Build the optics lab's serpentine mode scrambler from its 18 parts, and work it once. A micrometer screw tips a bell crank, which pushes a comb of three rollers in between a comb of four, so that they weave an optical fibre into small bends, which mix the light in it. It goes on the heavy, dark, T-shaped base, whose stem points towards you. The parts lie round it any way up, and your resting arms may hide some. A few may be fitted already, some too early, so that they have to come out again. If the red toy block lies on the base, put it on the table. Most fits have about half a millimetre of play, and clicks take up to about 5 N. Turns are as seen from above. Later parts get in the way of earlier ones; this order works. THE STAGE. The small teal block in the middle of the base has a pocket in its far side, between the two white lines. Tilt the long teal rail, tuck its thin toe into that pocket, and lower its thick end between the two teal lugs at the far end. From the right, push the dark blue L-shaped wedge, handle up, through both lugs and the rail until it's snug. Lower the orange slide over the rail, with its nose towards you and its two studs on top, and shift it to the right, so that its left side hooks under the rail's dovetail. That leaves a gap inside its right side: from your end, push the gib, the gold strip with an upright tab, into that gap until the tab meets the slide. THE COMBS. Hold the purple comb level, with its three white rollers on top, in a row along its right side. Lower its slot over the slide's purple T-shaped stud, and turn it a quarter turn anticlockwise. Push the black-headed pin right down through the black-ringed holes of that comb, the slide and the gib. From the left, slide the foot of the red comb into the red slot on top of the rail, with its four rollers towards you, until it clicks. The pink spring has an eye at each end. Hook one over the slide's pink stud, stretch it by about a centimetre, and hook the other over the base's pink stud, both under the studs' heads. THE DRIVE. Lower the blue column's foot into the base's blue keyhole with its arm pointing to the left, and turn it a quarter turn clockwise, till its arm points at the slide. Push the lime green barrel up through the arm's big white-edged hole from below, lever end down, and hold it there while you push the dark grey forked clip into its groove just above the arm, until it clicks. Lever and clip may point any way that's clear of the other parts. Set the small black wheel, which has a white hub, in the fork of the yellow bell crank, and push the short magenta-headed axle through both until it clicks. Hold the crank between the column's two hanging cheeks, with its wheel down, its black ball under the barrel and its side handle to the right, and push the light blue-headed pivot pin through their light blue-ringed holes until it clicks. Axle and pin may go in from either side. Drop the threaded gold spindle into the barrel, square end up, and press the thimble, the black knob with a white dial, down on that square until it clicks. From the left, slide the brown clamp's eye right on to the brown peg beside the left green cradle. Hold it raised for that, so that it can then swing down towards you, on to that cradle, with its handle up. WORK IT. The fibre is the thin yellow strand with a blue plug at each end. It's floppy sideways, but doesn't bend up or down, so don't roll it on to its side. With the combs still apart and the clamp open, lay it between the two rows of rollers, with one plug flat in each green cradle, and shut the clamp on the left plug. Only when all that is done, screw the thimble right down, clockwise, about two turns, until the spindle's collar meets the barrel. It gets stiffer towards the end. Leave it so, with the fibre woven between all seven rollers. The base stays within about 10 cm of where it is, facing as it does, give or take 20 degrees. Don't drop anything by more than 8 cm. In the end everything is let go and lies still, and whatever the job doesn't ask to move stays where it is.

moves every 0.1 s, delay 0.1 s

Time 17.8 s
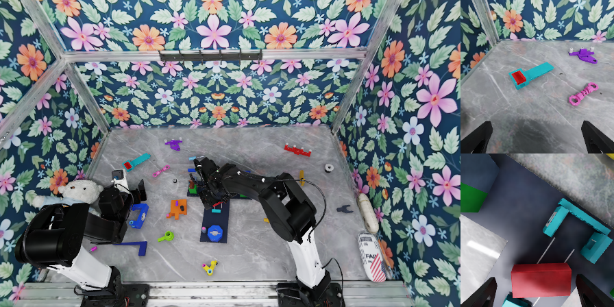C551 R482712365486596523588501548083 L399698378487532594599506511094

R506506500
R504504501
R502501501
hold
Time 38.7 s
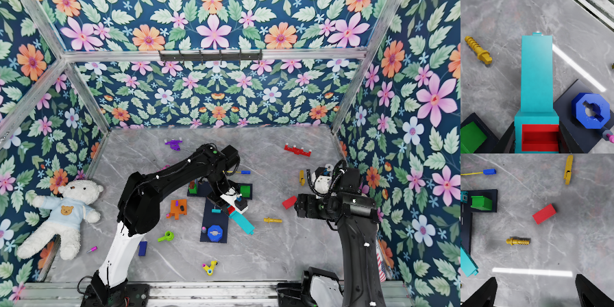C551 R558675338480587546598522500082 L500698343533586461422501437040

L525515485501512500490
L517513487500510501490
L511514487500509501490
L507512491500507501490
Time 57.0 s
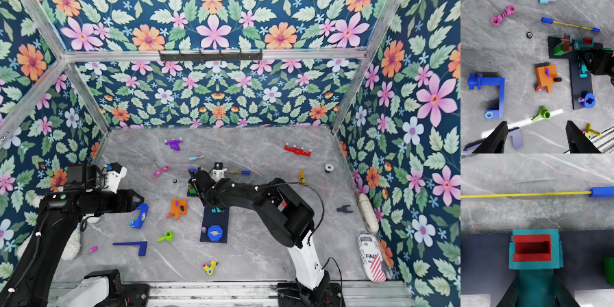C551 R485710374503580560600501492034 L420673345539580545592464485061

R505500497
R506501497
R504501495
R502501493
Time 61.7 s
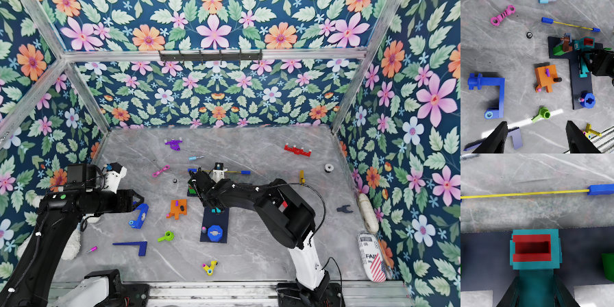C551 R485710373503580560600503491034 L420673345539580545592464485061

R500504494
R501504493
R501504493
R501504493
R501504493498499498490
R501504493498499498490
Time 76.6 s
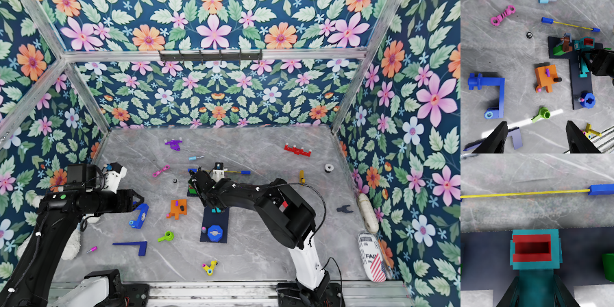C551 R485710373502581559600503492034 L420673345539580545592464485061

R503503506
R503503507
R503503507
R503503506
R503503506
R503503506
R503503506
R503503506
R503503506
R503503507
R503503506
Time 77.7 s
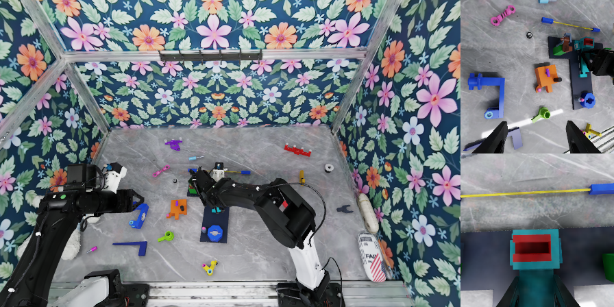C551 R485710373502582558600503492034 L420673345539580545592464485061

R503502506
R503502506
R503501506
R502501505
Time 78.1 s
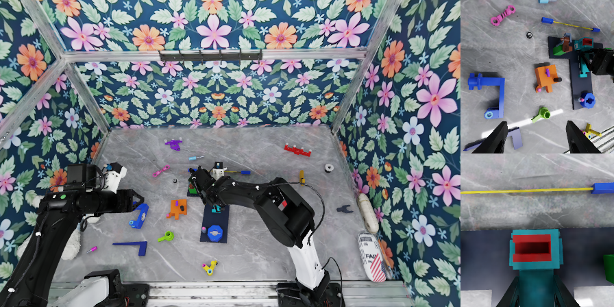C551 R485711373502583556600501494034 L420673345539580545592464485061

R502500505502502500490
R502498507503502500490
R502498506503502500490
R501498506503502500490
R501498505503502500490
R501498505503502500490
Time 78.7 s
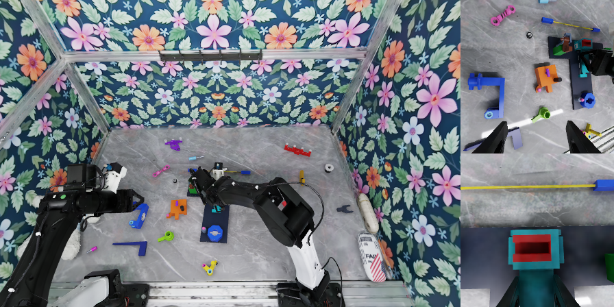C551 R485711372502583555600501494034 L420673345539580545592464485061

R500497505503501501490
R500497505503501501490
R500497504503501500490
R501498504503501500490
R501498503
R501498502
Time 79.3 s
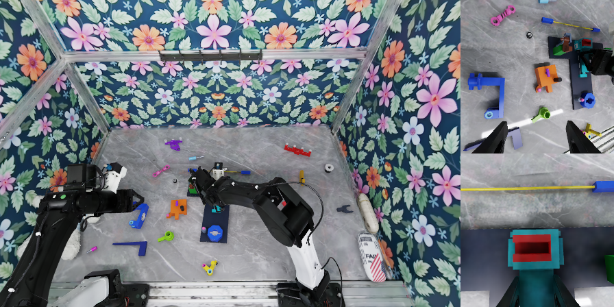C551 R485711373503583556600501493034 L420673345539580545592464485061

hold
hold
hold
hold
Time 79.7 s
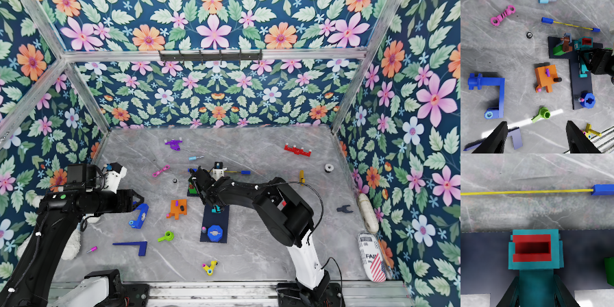C551 R485711374503582557600501493034 L420673345539580545592464485061

R499500497
R498499496
R499499496
R500499497
R500500496
R500500496
R500500495
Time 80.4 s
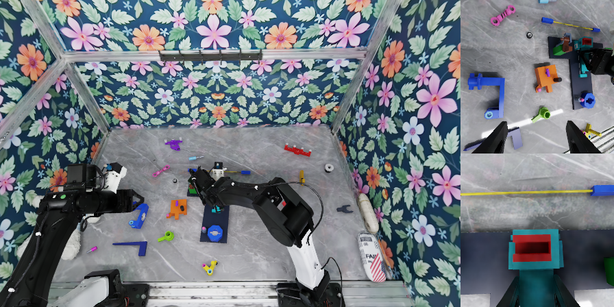C551 R485711374504581558600501493034 L420673345539580545592464485061

R500500495
R500501493
R500501492
R499501491
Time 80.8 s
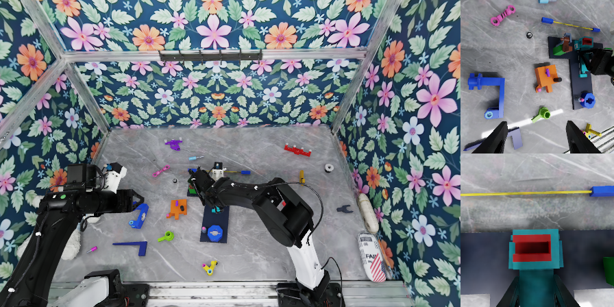C551 R485710373504581559600500493034 L420673345539580545592464485061

R499502489
R499502490497500501490
R499503490496500501490
R498503490496500502490
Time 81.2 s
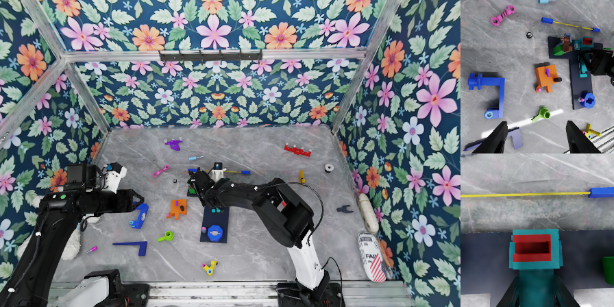C551 R485710373504580560600500493034 L420673345539580545592464485061

R498502491496500502490
R498502491496500502490
R498502491496500502490
R498502491496500502490
R499503491496499501490
R499502492496499501490
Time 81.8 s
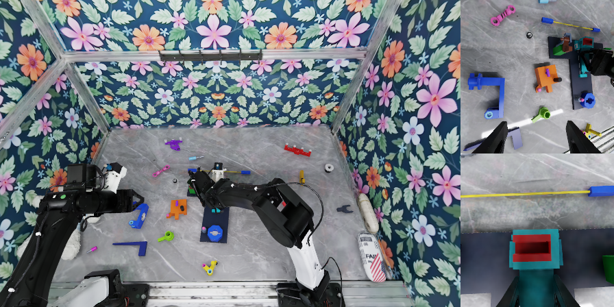C551 R485710373504580559600501492034 L420673345539580545592464485061

R499502493497498500490
R499502494497498500490
R499502494497498500490
R500501494
R500501495
R500501495
R500501495
R500501495
R500502495
R500501495
R500501495
R500501495
R501501497
R503502499497499500490
R503502500497499500490
R503502501497498500490
R503501502497498499490
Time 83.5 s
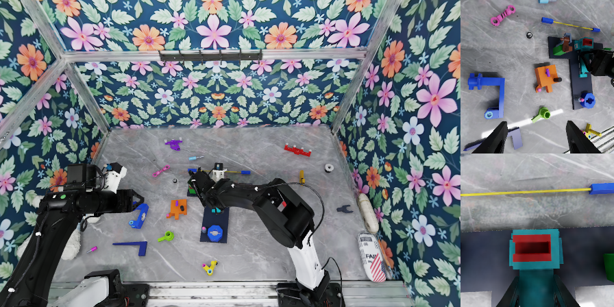C551 R485710373503581559600502492034 L420673345539580545592464485061

R503501503498498499490
R503501503498498499490
R503501502498497498490
R503501502499497498490
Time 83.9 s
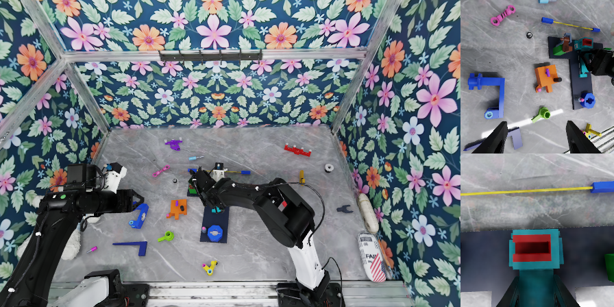C551 R485711373502582558600503492034 L420673345539580545592464485061

R503500502499497498490
R503500502499496498490
R503500501500496498490
R501500500500496497490
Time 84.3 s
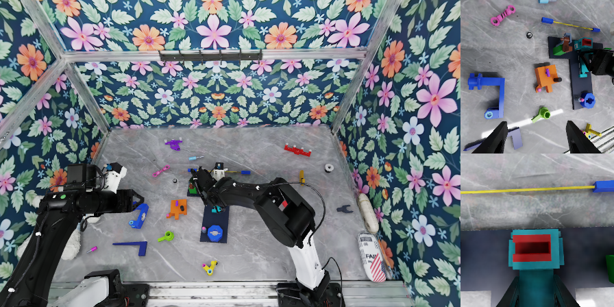C551 R485711372500583556600504494034 L420673345539580545592464485061

R499499500501497498490
R500499500501496498490
R500499499501496498490
R500499498501497498490
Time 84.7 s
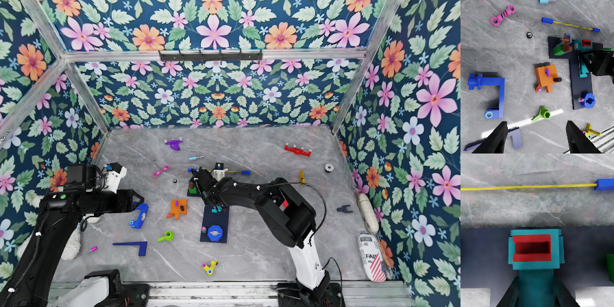C551 R485711372500583556600504494034 L420673345539580545592464485061

R499499497501497497490
R499499497501498497490
R499499496501498497490
R499499495501499497490
R499499495501499497490
R499499494501500497490
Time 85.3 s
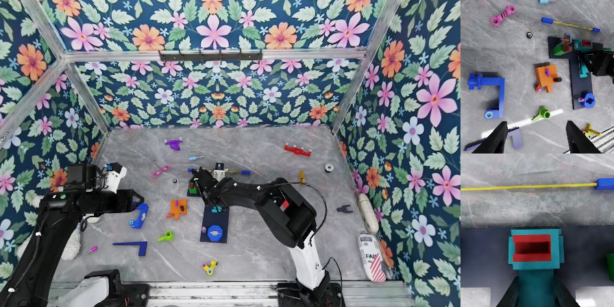C551 R485711372500583556600504494034 L420673345539580545592464485061

R499499495501500497490
R499499496502500497490
R499499498
R499499498
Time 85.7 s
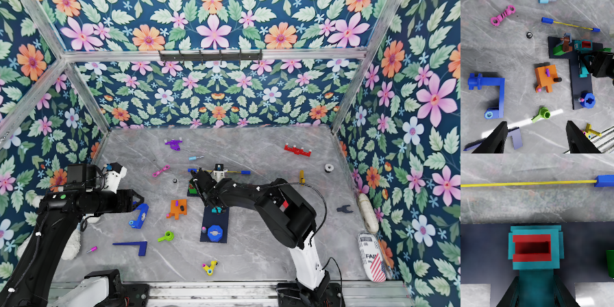C551 R485711371500583555600504494034 L420673345539580545592464485061

R499499498
R499499498
R499499498
hold
hold
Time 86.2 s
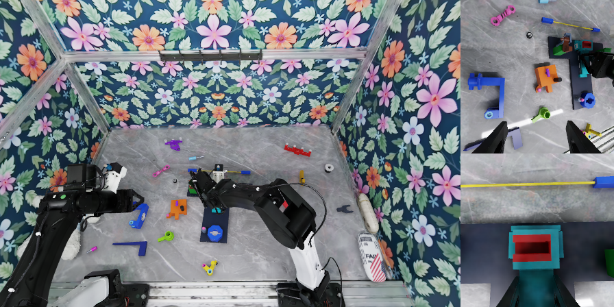C551 R485711371501582557600503494034 L420673345539580545592464485061

hold
hold
hold
hold
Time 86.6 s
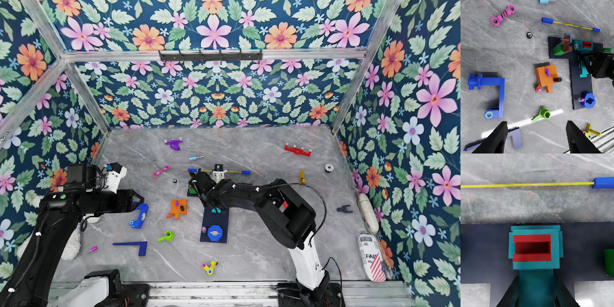C551 R485711371502582557600502494034 L420673345539580545592464485061

R500501500498501499490
R501503501497502499490
R501504502495502500490
R501506502493502500490
R501508503492502500490
R501509503491502501490
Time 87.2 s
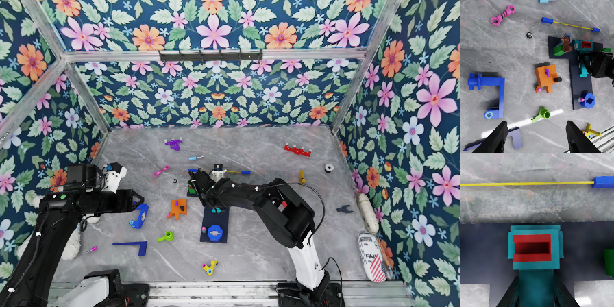C551 R485711371503584554600501493034 L420673345539580545592464485061

R500507503493502501490
R499505502496501501490
R499504502497501501490
R499503502498501502490
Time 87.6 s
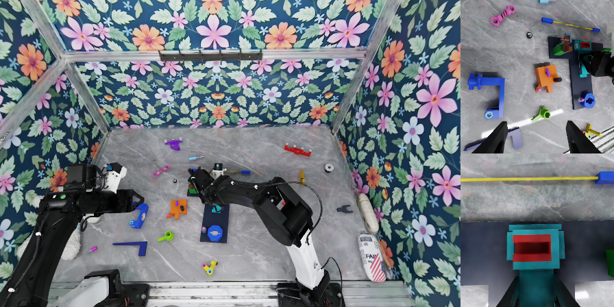C551 R485712371503586552600500493034 L420673345539580545592464485061

R499504502498501502490
R499504502498501502490
R499504502498501502490
R499503502498501502490
R500503503
R500503503
R500503503
R499502502
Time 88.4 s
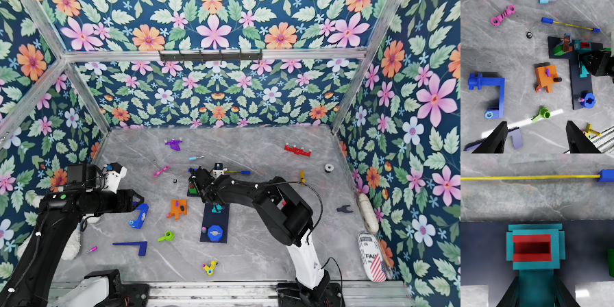C551 R485712371502587550600501493034 L420673345539580545592464485061

R499502502
R499502502
R499502502
R499501502
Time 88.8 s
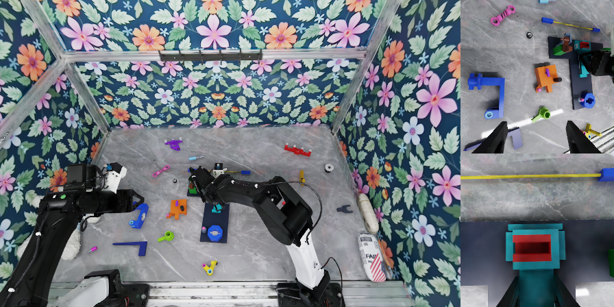C551 R485712371502587550600501493034 L420673345539580545592464485062

R499501502
R499501502
R499501502
R499501502
R499501502
R499501502
R499501502500501500534 L500500500500500500470
R499501502500501500534 L500500500500500500470
R498497503501501501521 L500500500500500500484
R497495504
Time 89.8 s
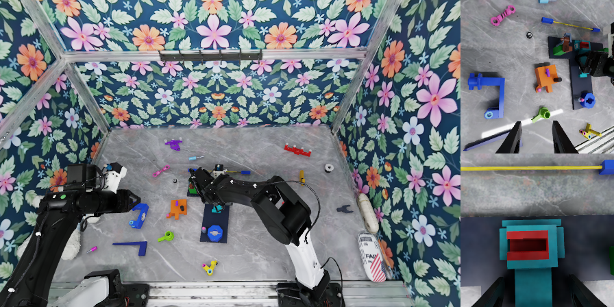C551 R485714370504588548600500493066 L420673345539580545592464485033

R497495505503500502500
R497495504
R497495504
R498496503
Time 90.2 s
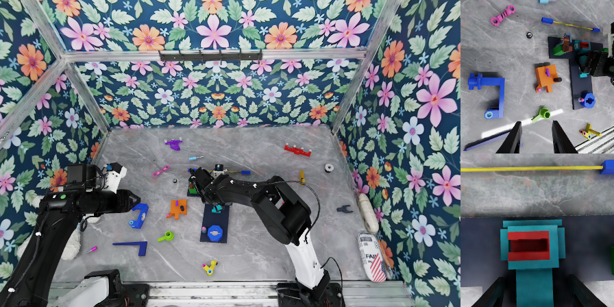C551 R485714371503588548600500493066 L420673345539580545592464485032

R499496503
R500496502
R500494500 L499505496500507504500
R500490498502500499500 L497509492499514508500
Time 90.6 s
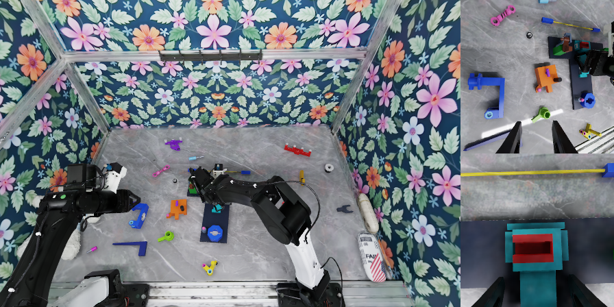C551 R484714371502587549600502493066 L420673345539580545592464484032

R500488496 L496513488499520511500
R501484495 L495515486498524512500
R500478492 L495514485499526513500
R500472490 L494514485499527514500
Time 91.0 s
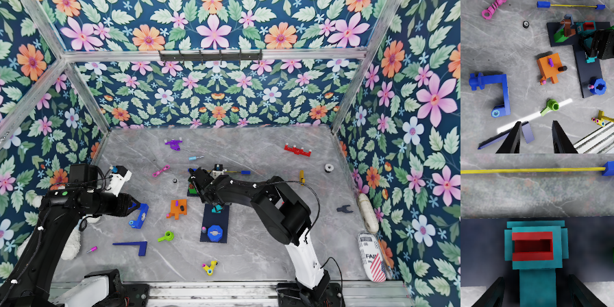C551 R485714370503588548600500493066 L419678342539585536590472467032

R503460486503500501500 L495513485500527514500
R506450482504501502500 L494513485500527514500
R519450482503501503500 L495512486500525513500
R531457481502501502500 L495512487499523511500
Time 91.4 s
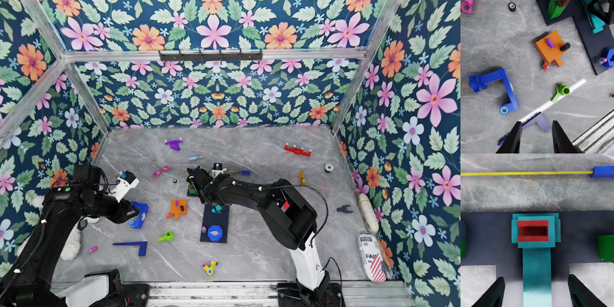C551 R484703366500587550600504494066 L417682339536589527582483445032

R541467481 L496512487498520510500
R532479486499500500500 L497509489498515508500
R533481488 L497510489498515508500
R535482487499498502500 L497511488497515508500
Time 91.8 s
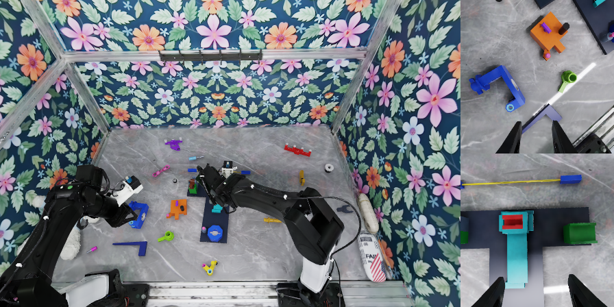C551 R494695362500586551600505492066 L416684338533592522574490433032

R541480483499497503500 L497513486496516508500
R531481487500497503500 L497512487496513507500
R529480488500496503500 L497513485496514507500
R530484486499496502500 L497514485496515507500
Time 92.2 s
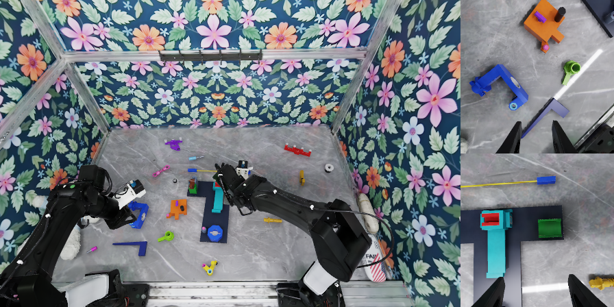C551 R505690358497586551599508492066 L415686336529594519565495424032

R539484482498496502500 L497516483495516508500
R530486486499496502500 L498513485495513506500
R529485485499496502500 L498513485495513507500
R531488483498495502500 L497514485495514508500
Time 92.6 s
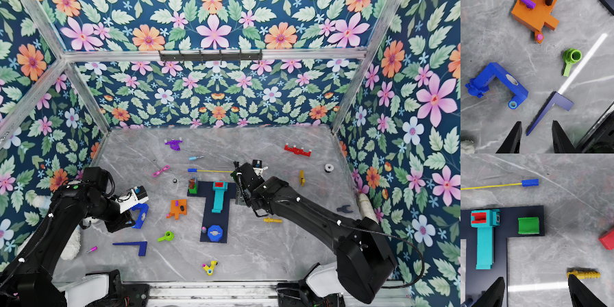C551 R515686355494586551599511493066 L415689334525596515555498417032

R539488480497495502500 L496516484495516508500
R530489483498495502500 L496513486496513507500
R528490483498494502500 L496513486496513507500
R530493481497494502500 L497513486496515508500
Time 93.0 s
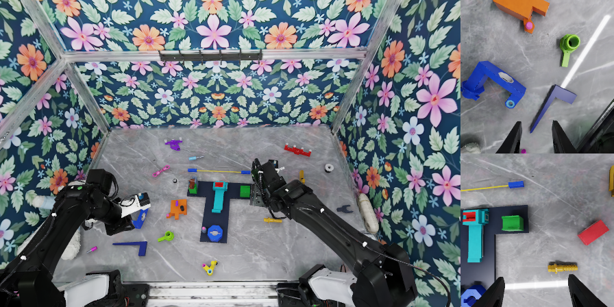C551 R526682352491586551599514493066 L414692332520597510544500410032

R538492479497494502500 L496514486496516508500
R527492482498494502500 L496512488497513507500
R524492480498493502500 L495512488497513507500
R526494479498492502500 L495513488497514508500
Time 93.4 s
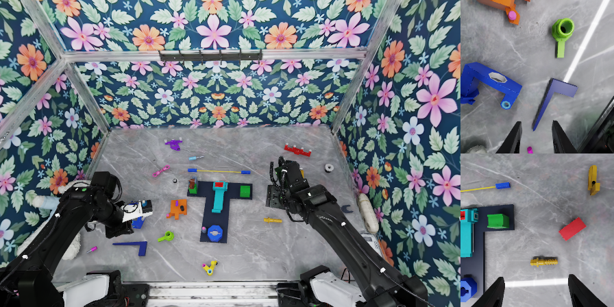C551 R537678348489586550598516493066 L413695330515599507532502405032

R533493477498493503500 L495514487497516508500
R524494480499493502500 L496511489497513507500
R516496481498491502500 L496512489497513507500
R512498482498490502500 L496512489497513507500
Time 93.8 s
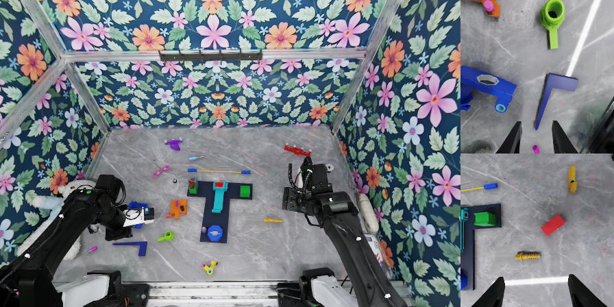C551 R549676344488586550598517493066 L412698328510599505520503402032

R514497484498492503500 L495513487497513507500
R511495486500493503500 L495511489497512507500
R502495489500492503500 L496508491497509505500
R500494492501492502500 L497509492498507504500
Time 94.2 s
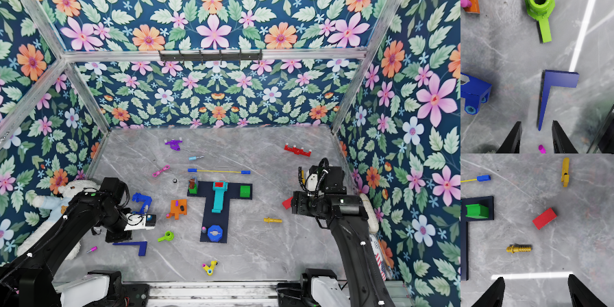C551 R555677341487587547598519493066 L412701327505600504509503400032

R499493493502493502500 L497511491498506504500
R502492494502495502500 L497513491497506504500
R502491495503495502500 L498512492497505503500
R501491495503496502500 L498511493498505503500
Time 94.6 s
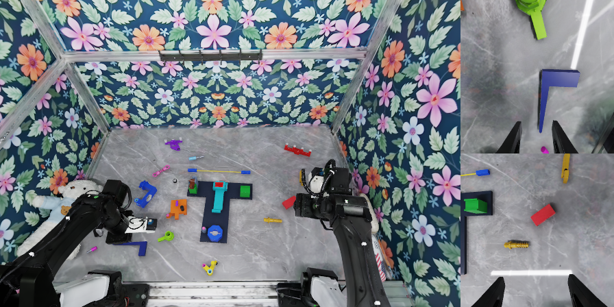C551 R557677339485588546598520495066 L411703326503600504505504400032

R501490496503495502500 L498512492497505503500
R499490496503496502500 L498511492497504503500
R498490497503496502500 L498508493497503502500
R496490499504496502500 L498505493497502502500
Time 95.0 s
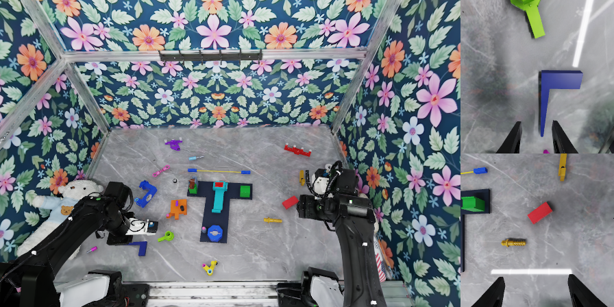C551 R558677338484588545598520496066 L411705326501600504502504400032

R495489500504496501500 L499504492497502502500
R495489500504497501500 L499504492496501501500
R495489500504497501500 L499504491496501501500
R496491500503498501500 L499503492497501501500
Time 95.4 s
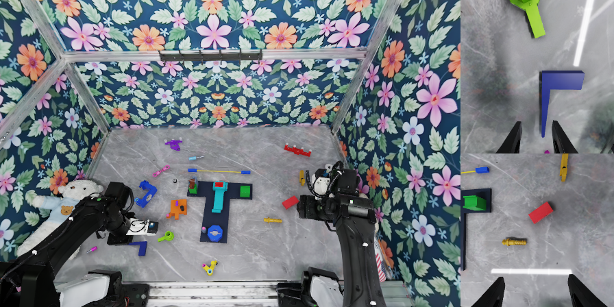C551 R558676338483587546598521497066 L411706326501600504501504400032

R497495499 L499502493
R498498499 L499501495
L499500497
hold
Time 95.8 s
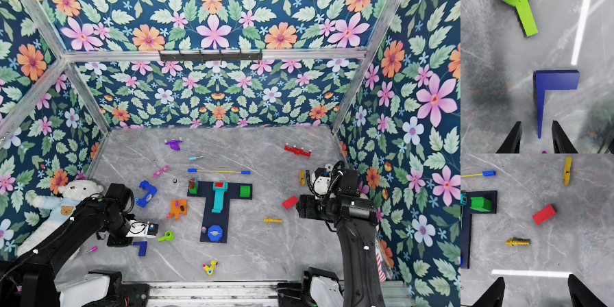C551 R557675338481586547598522499066 L411707325500600502500502400032

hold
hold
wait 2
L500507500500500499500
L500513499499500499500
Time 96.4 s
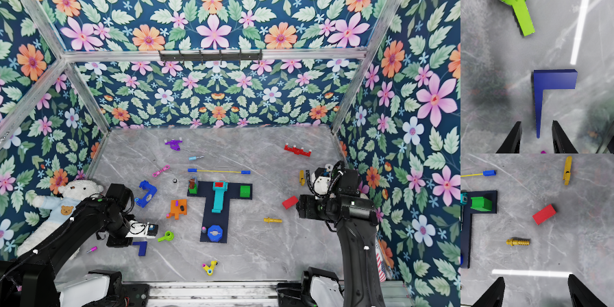C551 R557675338481586547598522499066 L411707324500600501500501400032

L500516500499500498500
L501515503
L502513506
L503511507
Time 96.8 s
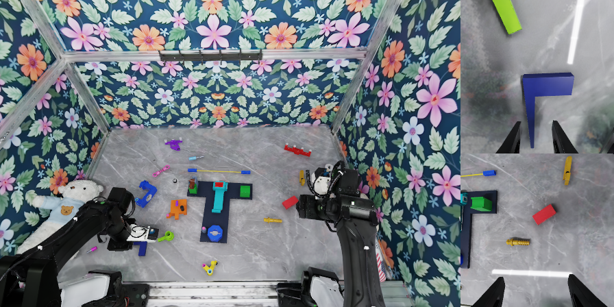C551 R557675338481586547598522499066 L410712322500600499499499400032

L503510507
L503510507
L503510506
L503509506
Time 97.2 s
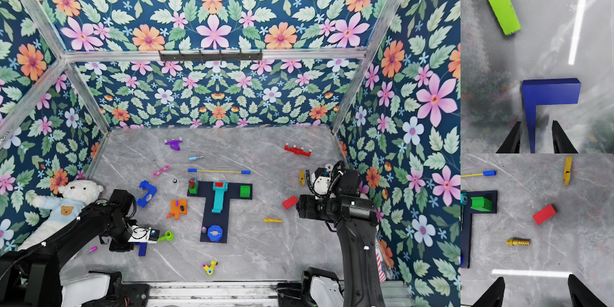C551 R557675338481586547598522499066 L410715322500600499499499400032

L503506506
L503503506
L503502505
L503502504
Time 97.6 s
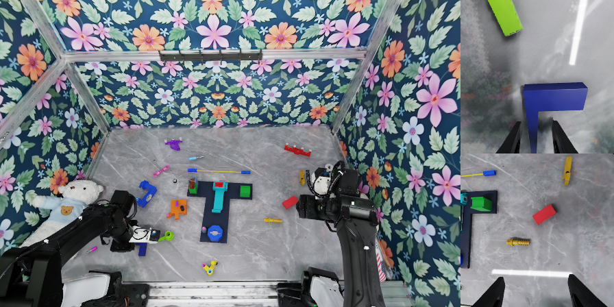C551 R557675338481586547598522499066 L410716323500600500499500400032

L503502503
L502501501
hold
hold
